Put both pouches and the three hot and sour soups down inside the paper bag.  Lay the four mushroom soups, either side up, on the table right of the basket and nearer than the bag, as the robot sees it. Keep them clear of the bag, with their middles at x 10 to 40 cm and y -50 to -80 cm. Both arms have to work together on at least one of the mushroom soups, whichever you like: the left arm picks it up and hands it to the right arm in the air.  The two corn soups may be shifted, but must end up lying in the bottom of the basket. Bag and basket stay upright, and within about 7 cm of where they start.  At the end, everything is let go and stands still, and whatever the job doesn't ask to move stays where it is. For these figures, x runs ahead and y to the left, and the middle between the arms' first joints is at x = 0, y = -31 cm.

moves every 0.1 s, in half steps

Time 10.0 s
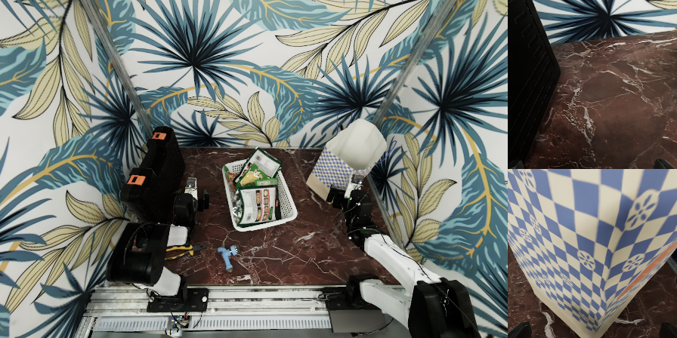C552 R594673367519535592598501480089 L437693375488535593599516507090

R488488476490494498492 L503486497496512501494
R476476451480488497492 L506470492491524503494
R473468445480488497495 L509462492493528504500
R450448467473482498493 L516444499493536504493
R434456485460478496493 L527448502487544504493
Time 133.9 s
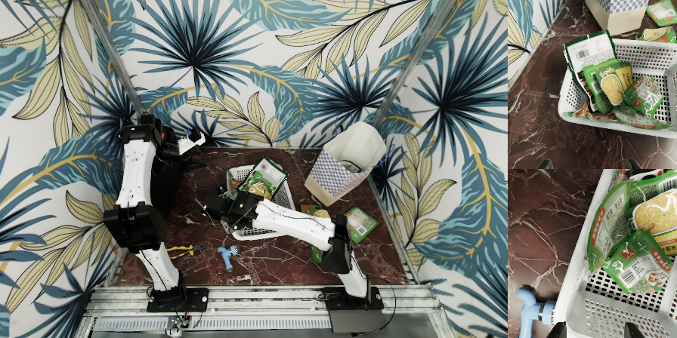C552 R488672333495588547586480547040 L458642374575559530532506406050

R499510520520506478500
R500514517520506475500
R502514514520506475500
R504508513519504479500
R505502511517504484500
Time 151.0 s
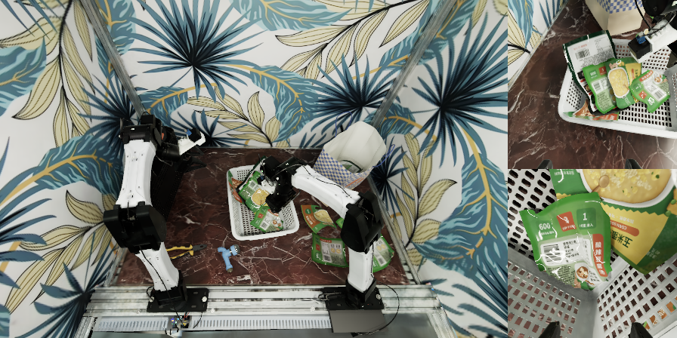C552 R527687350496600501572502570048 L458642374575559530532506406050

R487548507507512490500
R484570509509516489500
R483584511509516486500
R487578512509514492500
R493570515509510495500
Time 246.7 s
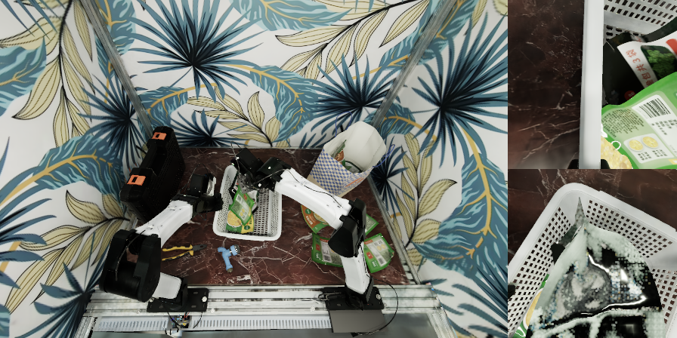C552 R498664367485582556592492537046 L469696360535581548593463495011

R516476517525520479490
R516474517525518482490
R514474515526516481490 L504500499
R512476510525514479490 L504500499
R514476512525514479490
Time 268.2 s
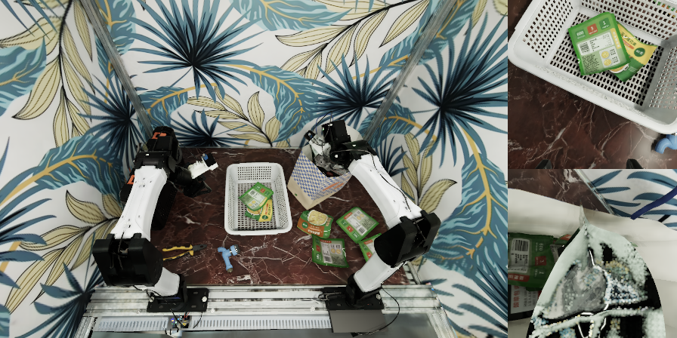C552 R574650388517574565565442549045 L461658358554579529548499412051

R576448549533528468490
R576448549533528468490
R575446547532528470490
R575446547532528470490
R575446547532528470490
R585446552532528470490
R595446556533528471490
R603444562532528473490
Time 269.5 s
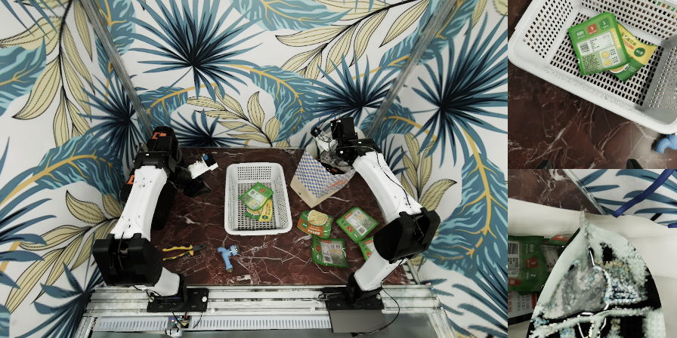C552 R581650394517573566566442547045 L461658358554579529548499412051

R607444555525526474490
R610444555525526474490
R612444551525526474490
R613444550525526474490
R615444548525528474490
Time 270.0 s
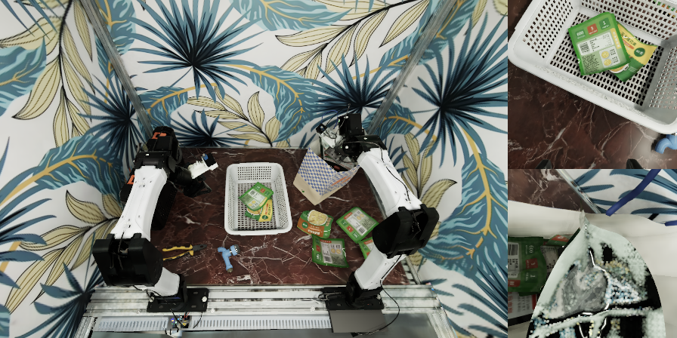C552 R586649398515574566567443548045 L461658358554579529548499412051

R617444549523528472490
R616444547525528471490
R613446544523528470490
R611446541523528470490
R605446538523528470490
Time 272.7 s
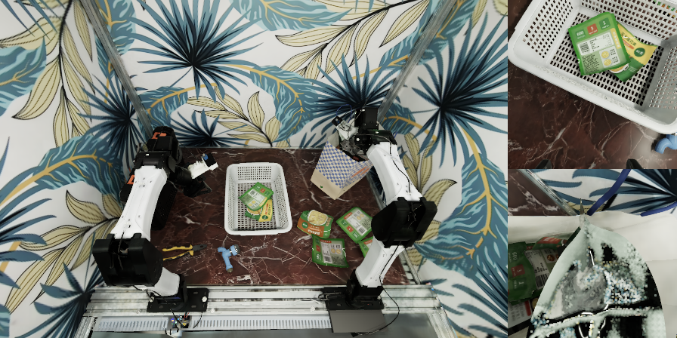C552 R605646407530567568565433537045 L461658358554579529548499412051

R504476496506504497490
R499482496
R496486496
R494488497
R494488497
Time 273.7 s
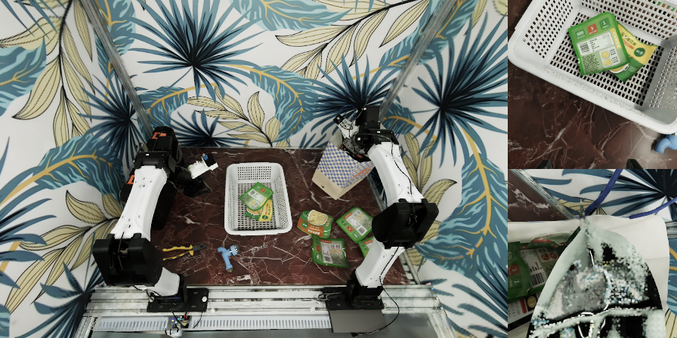C552 R606643406533564569564431534045 L461658358554579529548499412051

R494502503
R493510504
R490514507498496504490
R490514507498496504490
R490516507498496504490
R483516497497496506490
R478516488496496507490
R474520478495498510490
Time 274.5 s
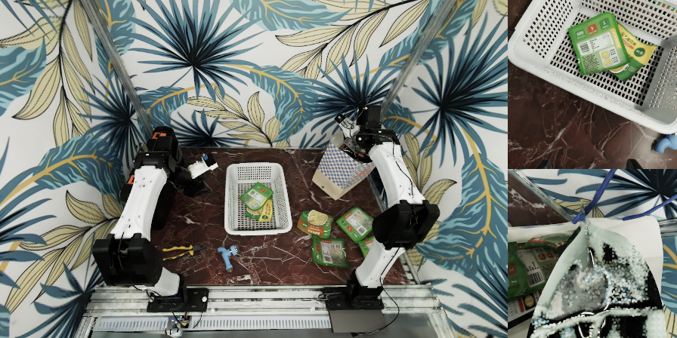C552 R606641405534564569564430532045 L461658358554579529548499412051

R470522468495498510490
R474528467497498514490
R480534467495496515490
R491542479494496517490
R497548489494494517490
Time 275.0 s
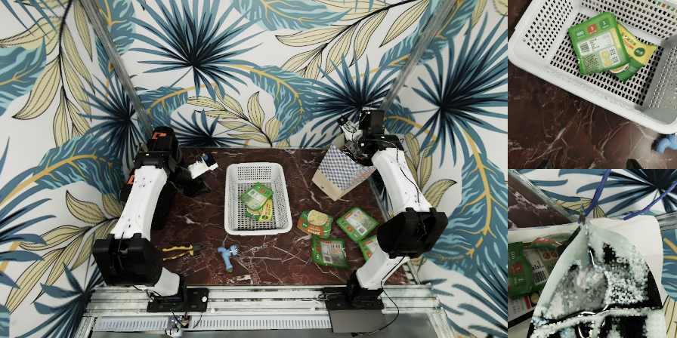C552 R606641400532562571567432529045 L461658358554579529548499412051

R501552499493494515490
R503554506491494514490
R504550510490496512490
R505548511491496511490
R505550514491496508490
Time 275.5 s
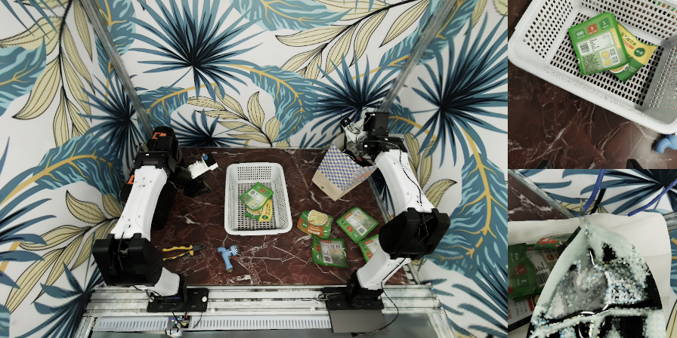C552 R608643401528564572570435530045 L461658358554579529548499412051

R507552519490496507490
R506556521490496507490
R506560521489496505490
R504556521489496505490
R500550517489496505490
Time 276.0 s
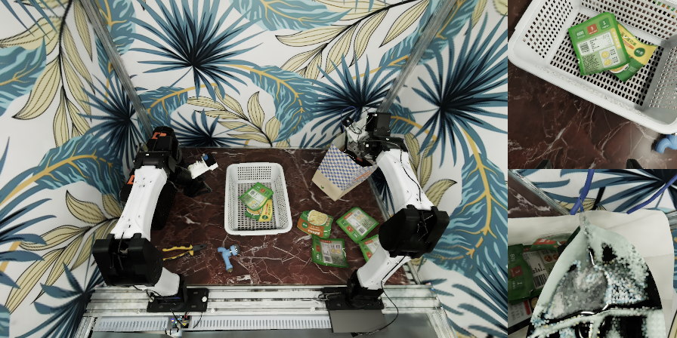C552 R610645402528564572571436530045 L461658358554579529548499412051

R498546513490496504490
R497542511490498504490
R497538511491498505490
R497538511491498505490
R497534508493498504490
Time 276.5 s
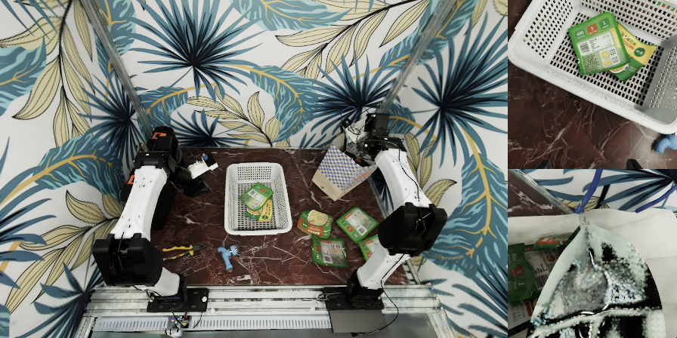C552 R610648403527566570571437531045 L461658358554579529548499412051

R496526504494498503490
R496518501494498503490
R496516501
R494514500
R496508498
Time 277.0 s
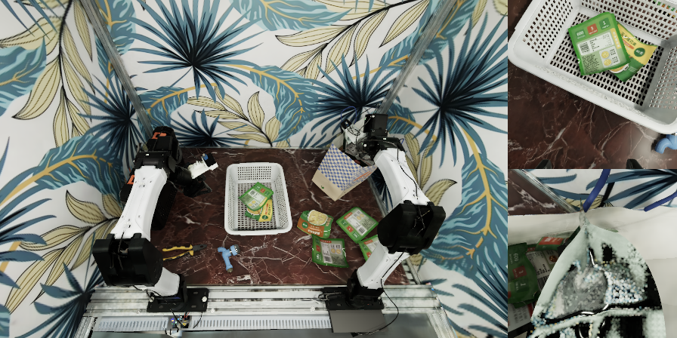C552 R610649404526567570572438532045 L461658358554579529548499412051

R497506497
R497506497
R497506497
R497506497
R500506497
R500506497
R500504497
R500504497
R500504497
R500504497
R499504496
R499504496
R500504497
R500504497
R500504497500500500518
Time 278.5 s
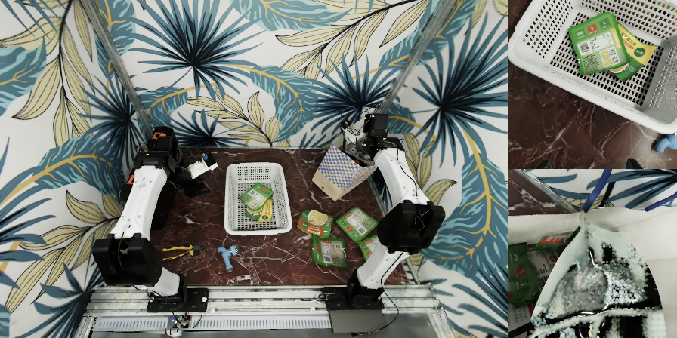C552 R610650404526567569572438532046 L461658358554579529548499412051

R500504497500500500518
R500504497499500501516
R499506496
R499506496
R499506496
R499496490
R498488483
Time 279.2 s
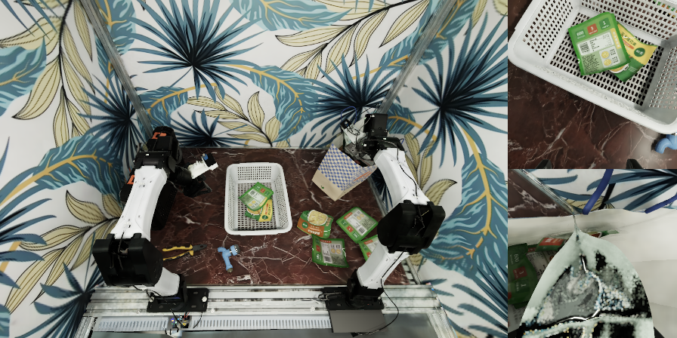C552 R610650404526567570572439533062 L461658358554579529548499412051

R495480477497500500505
R495470472500500500505
R494458470501502499505
R494448467
R491438467
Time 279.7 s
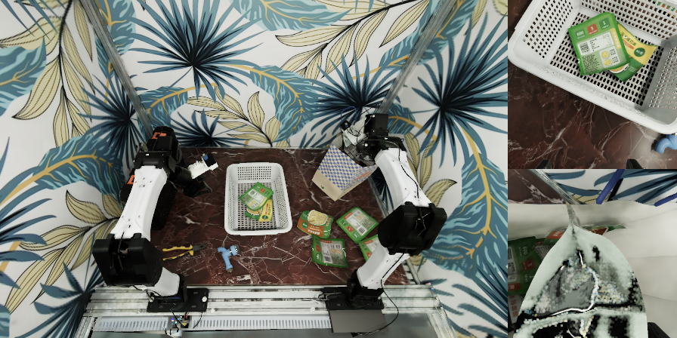C552 R609649401525570567572440536068 L461658358554579529548499412051

R491432464507502499500
R488422461507502499500
R487416460507504499500
R481408457507504499500
R477406453504504499500
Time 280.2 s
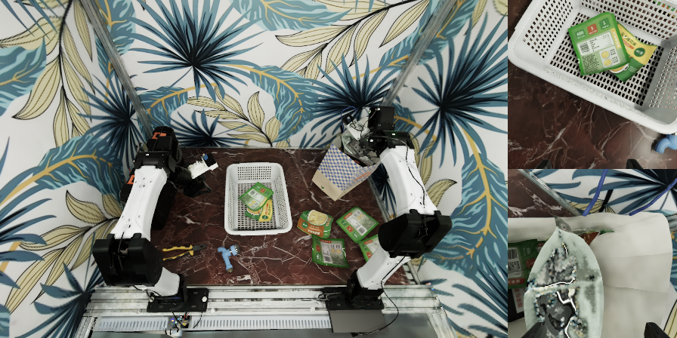C552 R606637397524567570571439534068 L461658358554579529548499412051

R468414443
R459426434497506500500
R462454437493506498500
R472476444492508500500
R486486453493508498500
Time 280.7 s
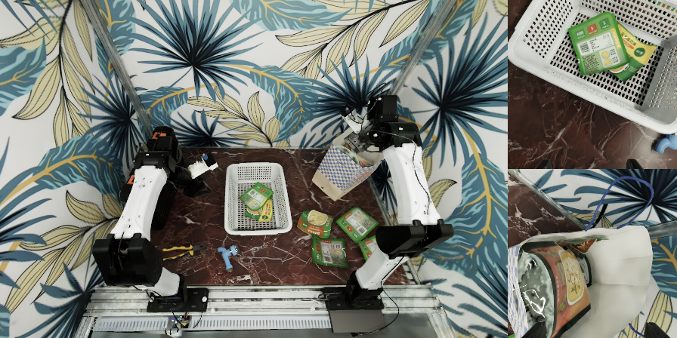C552 R597625390523566571571439534068 L461658358554579529548499412051

R493486460494508497500
R494480464497508497500
R494476467501508499500
R495478472500506500500
R495482472499506499500
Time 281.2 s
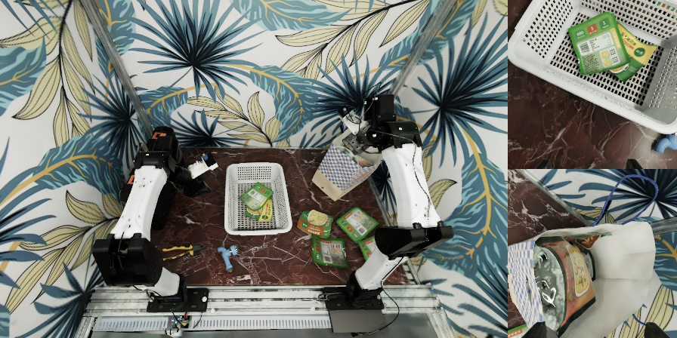C552 R594623387524567570571439534068 L461658358554579529548499412051

R495480474
R496488479
R500496483499506499500
R506500486497506497500
R506500489499506499500
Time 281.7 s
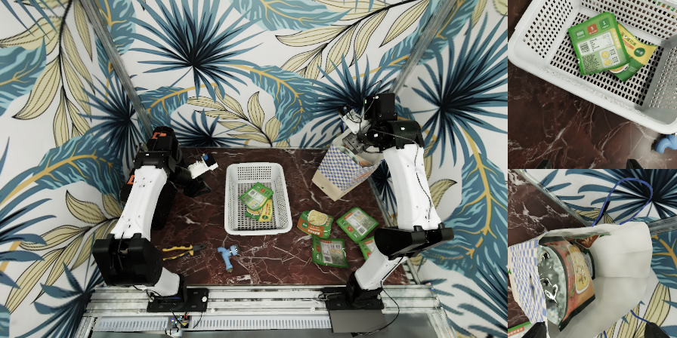C552 R593621385524567570572439534068 L461658358554579529548499412051

R505500487
R503500489
R503500489
R503500492
R504498493
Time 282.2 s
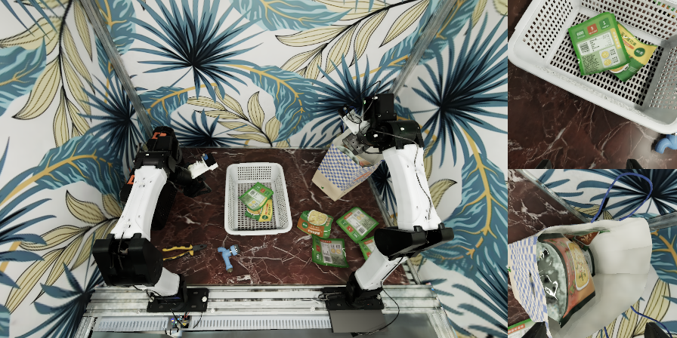C552 R594621385526567570572439533068 L461658358554579529548499412051

R502498496
hold
hold
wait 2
R498512472497508511500
R496520443495516524500
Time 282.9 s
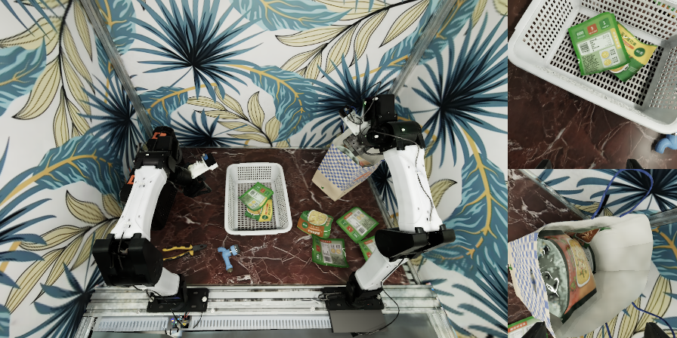C552 R594622382526568568574440532068 L461658358554579529548499412051

R496516446495516524500
R493510438499520531500
R489518433498522535500
R487526446495518530500
R488524440493520534500
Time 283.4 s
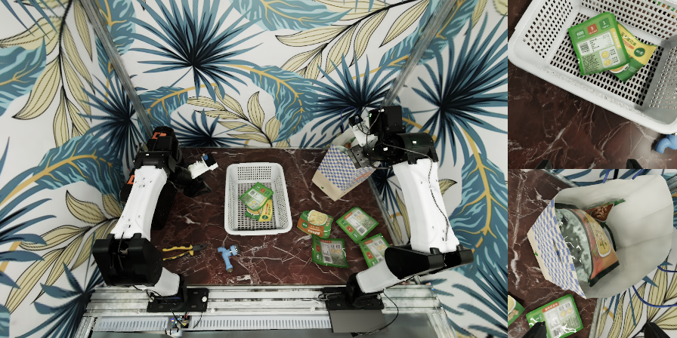C552 R594624369524573564586453521068 L461658358554579529548499412051

R486526436495522538500
R489526447493518531500
R489524439495520535500
R489524433495524538500
R489526447493520531500
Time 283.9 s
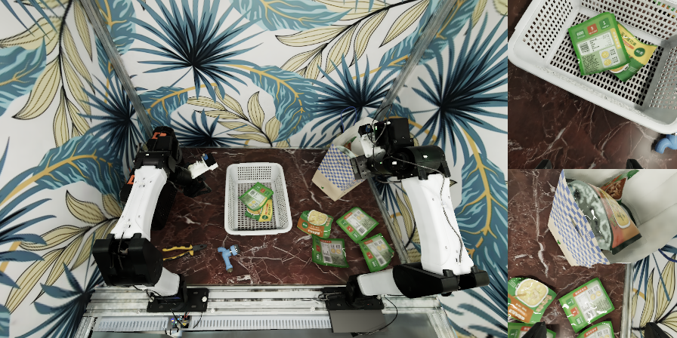C552 R592628357518579559595471510068 L461658358554579529548499412051

R489524445492520532500
R489524450493520531500
R490528449492518532500
R493520463494514525500
R494514470495512521500
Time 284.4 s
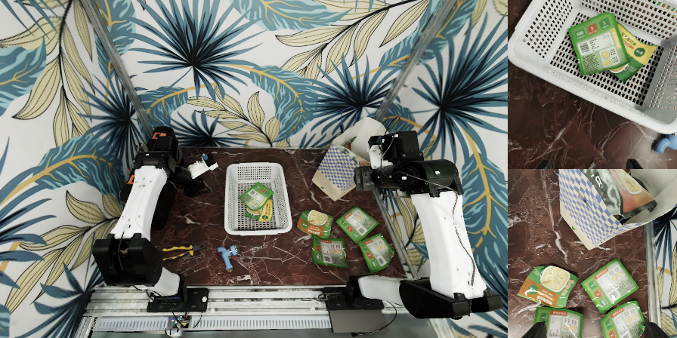C552 R591630347512582556599486499068 L461658358554579529548499412051

R494516476495510518500
R494520476492510518500
R495516477494508517500
R495512480495508515500
R496512482495506513500
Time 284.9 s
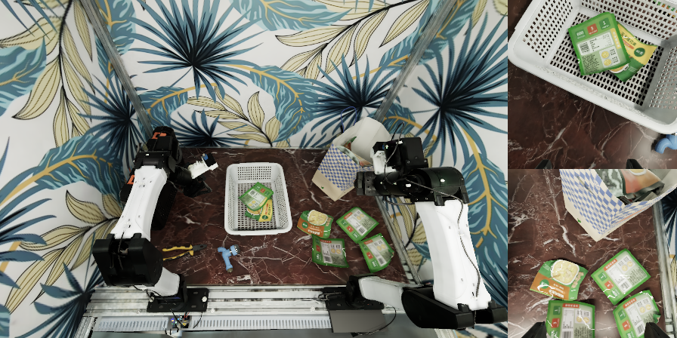C552 R591632342508583555600494494068 L461658358554579529548499412051

R495512483495506513500
R496512484495506513500
R495512489495504510500
R497510494496502507500
R496508498494500505500
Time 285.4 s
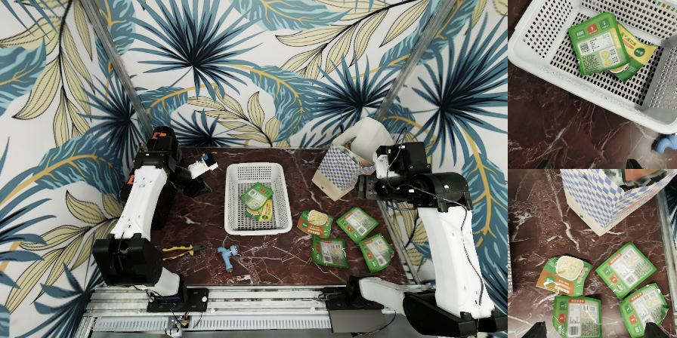C552 R591633339507584554600498491068 L461658358554579529548499412051

R496506501496500504500
R497506503
R497506503
R498504504
R498504504
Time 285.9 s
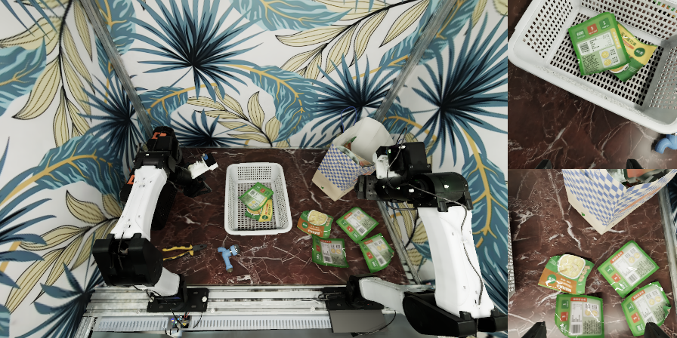C552 R590633339506585553600500490068 L461658358554579529548499412051

R498504504
hold
hold
hold
hold
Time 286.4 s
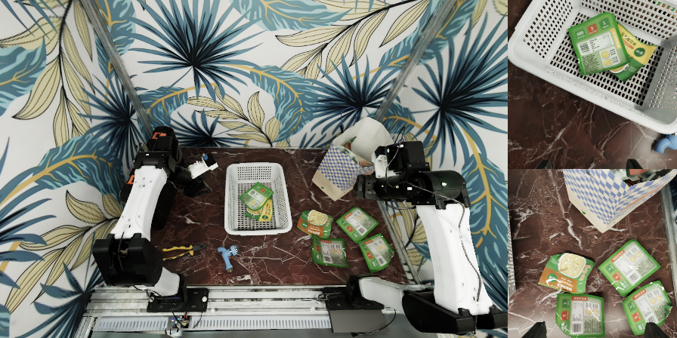C552 R590634339505585552600500490068 L461658358554579529548499412051

hold
hold
hold
hold
hold
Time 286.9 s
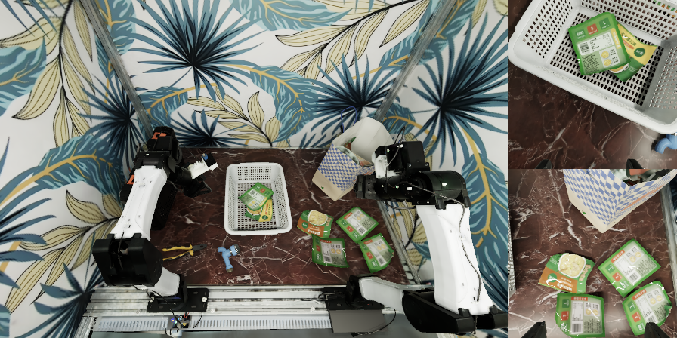C552 R590634339505585552600500490068 L461658358554579529548499412051

hold
hold
hold
hold
hold
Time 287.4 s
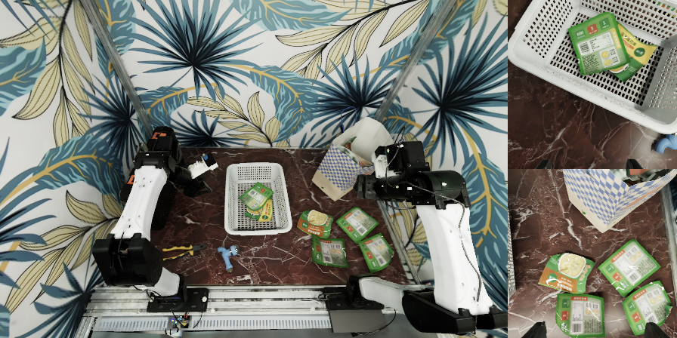C552 R590634339505585552600500490068 L461658358554579529548499412051

done
